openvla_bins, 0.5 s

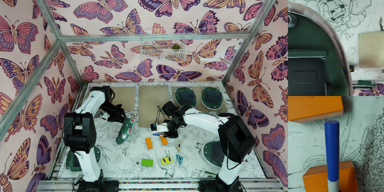R 122 231 873, -31 65 70, -6 -74 67, 7. L -111 143 861, 59 62 51, 24 -74 63, 21. Camera 883, -2 -63 -77

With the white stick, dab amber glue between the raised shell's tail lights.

141 121 139 121 108 161 0 128 128 128 128 128 128 0
